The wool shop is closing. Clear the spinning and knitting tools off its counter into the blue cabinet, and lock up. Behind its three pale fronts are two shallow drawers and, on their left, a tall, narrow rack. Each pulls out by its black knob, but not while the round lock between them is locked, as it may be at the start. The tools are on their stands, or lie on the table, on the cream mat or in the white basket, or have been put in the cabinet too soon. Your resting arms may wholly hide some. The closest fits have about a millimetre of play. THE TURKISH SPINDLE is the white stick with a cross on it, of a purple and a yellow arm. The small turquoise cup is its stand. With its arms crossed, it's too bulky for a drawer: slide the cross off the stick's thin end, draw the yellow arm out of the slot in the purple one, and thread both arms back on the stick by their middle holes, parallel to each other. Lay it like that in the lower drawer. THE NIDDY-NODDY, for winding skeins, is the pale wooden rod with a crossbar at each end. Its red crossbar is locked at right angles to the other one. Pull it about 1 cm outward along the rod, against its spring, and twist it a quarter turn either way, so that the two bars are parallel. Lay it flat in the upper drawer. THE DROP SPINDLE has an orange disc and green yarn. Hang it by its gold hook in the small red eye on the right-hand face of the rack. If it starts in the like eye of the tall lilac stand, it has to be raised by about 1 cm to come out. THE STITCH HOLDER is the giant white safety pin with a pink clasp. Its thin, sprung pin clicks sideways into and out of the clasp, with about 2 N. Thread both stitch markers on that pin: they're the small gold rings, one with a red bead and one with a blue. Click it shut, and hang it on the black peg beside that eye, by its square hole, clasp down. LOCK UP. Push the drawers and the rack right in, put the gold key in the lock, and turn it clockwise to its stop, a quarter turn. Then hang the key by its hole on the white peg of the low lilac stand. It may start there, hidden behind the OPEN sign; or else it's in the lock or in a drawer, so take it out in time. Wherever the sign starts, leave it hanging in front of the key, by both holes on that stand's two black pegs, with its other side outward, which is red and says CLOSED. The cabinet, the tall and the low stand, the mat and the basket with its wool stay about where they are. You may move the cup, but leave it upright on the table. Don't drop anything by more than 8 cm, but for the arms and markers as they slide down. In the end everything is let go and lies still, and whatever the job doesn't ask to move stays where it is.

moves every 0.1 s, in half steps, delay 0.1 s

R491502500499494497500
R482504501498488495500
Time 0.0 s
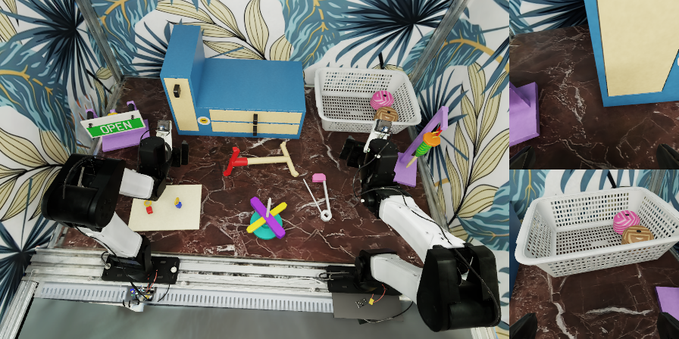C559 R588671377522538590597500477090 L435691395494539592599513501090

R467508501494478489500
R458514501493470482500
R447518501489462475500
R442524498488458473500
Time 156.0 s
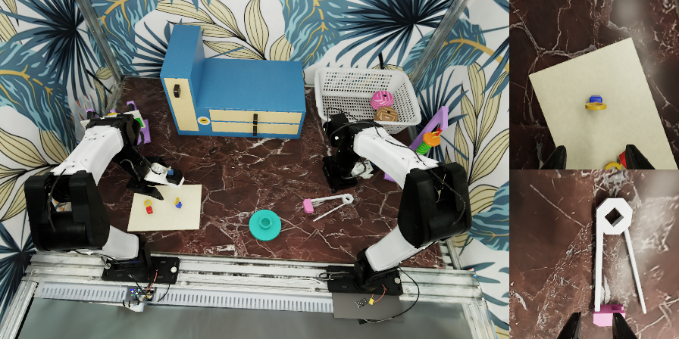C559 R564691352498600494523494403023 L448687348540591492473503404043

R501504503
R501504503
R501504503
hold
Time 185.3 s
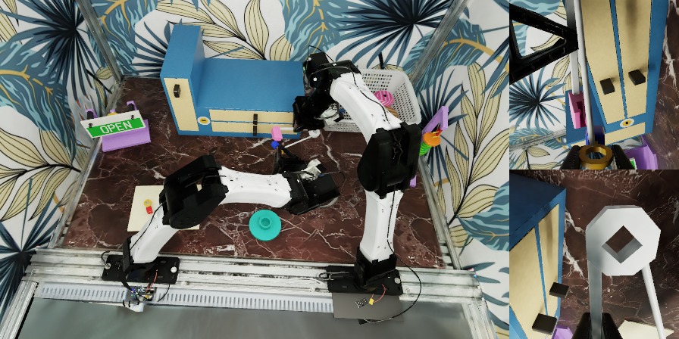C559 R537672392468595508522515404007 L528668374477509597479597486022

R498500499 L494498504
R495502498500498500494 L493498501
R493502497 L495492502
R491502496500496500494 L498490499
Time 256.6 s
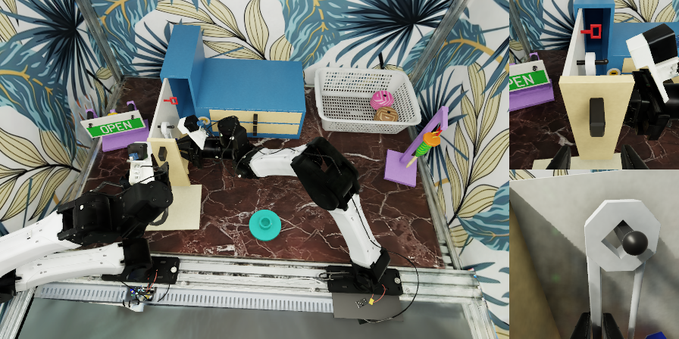C559 R450678367402516507509511599022 L445649346499533595600499501037

R500442504515500515500
R500416509519500521500
R500418509520500520500
R506418507519500521500
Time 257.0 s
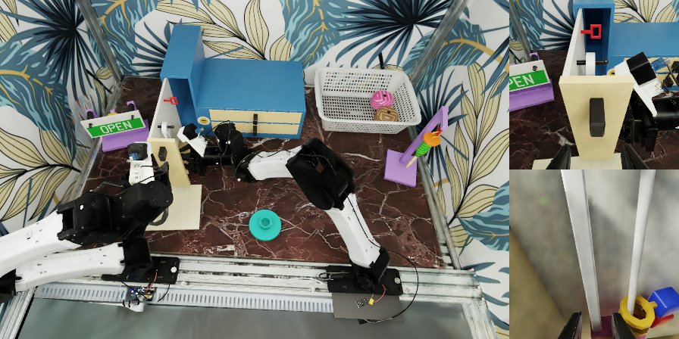C559 R450681366402518507509513599022 L445649346499533595600499501037

R512418507519500521500
R527420503519500521500
R539430500518498519500
R533436504516498518500
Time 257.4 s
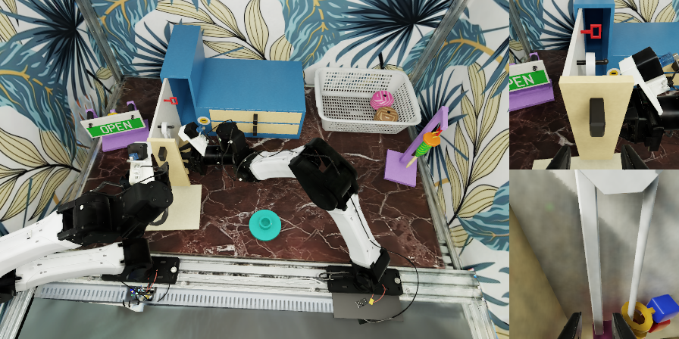C559 R453678365402517507509512599022 L445649346499533595600499501037

R533436506516498518500
R531438505516498518500
R533442499517498516500
R528440501517498516500
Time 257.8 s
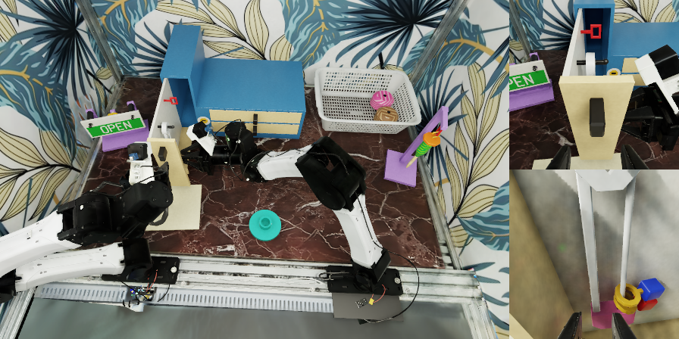C559 R458678366402517508510512599022 L445649346499533595600499501037

R523438503519498517500
R519440502519498517500
R521442503519498517500
R522444501519498517500
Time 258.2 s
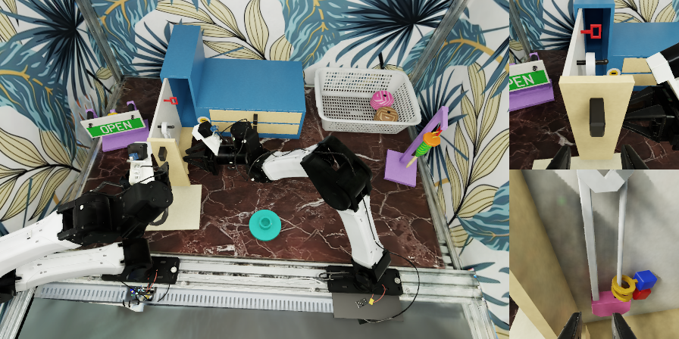C559 R461677366402517508510513599022 L445649346499533595600499501037

R521442503519498517500
R514440504519498517500
R507440503519496517500
R505442502519496517500
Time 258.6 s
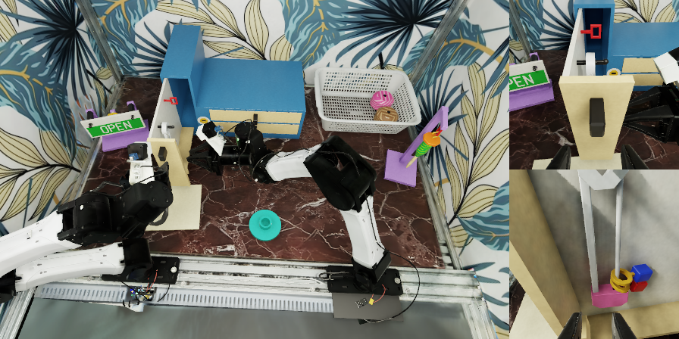C559 R463677366402517508511513599022 L445649346499533595600499501037

R505444504519496517500
R505444504519498517500
R505446504519498517500
R503450503518498514500
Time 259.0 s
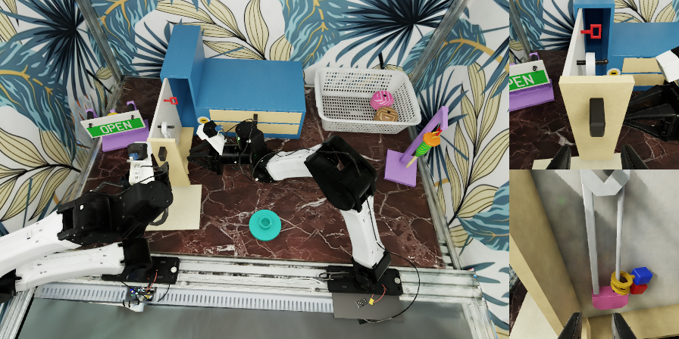C559 R463675366401514508510511599022 L445649346499533595600499501037

R502462501513498510500
R500480500508500506500
R500494500
R499502502
